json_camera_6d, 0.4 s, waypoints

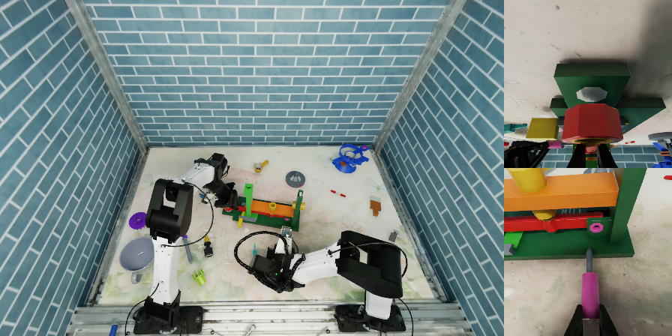R 108 275 902, 12 -29 95, 98 16 -8, 15. L -62 151 984, 48 63 61, 19 -75 63, 12. Camera 903, 1 -64 -77
{"right": {"position": [0.108, 0.275, 0.902], "rotation": [0.127, -0.942, -0.310, 0.984, 0.159, -0.078], "gripper": 0.015}, "left": {"position": [-0.062, 0.151, 0.984], "rotation": [-0.855, 0.190, 0.482, 0.187, -0.754, 0.629], "gripper": 0.012}}

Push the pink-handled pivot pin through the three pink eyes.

{"right": {"position": [0.116, 0.270, 0.901], "rotation": [0.108, -0.933, -0.343, 0.982, 0.154, -0.109], "gripper": 0.000}, "left": {"position": [-0.062, 0.152, 0.984], "rotation": [-0.855, 0.190, 0.482, 0.187, -0.754, 0.629], "gripper": 0.000}}
